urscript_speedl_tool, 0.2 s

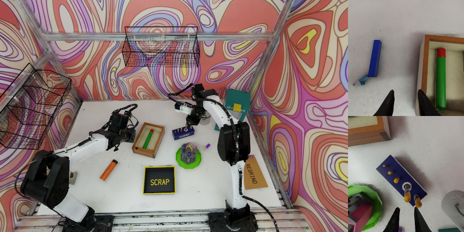R 86 752 578, -30 95 13, 42 0 91, 22. L -231 766 518, 7 77 63, 99 4 -16, 30. Camera 874, 0 77 64, 100 0 0

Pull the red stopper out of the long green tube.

speedl(in_tool([-0.001, 0.000, 0.002, 0.00, 0.00, 0.00]), a=5) # right
rq_move(192) # right
speedl(in_tool([0.020, 0.111, 0.022, -0.13, -0.39, 0.14]), a=5) # left
rq_move(169) # left
